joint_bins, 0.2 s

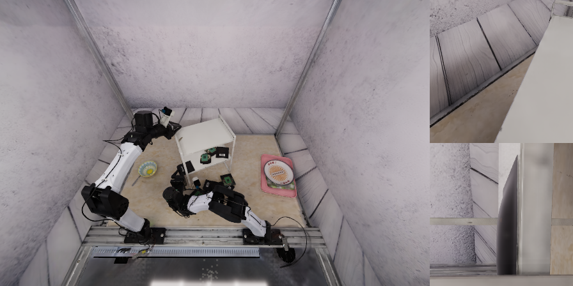R joints 75 126 77 43 73 95, 287 137 167, 100 2 -4, -4 -2 -100, 50. L joints -10 93 97 -29 32 13, 450 143 372, 69 -64 -35, -68 -73 0, 12. Camera -129 -63 893, 66 1 -75, 1 -100 0

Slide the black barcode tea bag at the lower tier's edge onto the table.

128 128 129 128 128 128 147 128 128 129 127 128 128 35
